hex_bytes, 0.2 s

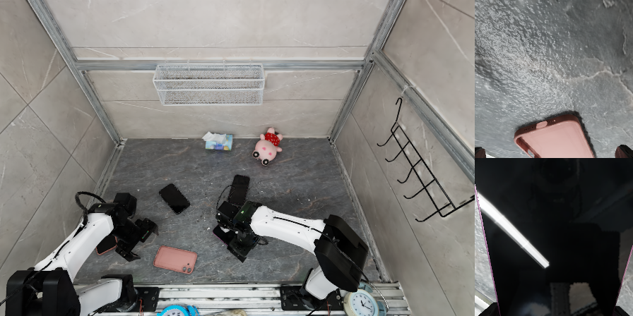R 32 820 266, 0 100 -1, 63 0 78, 71. L -325 826 277, 23 97 -3, 52 -10 85, 91. Camera 888, 0 77 64, 100 0 0

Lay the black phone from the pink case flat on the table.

75993481380880892267184C8107C882F85B92C000
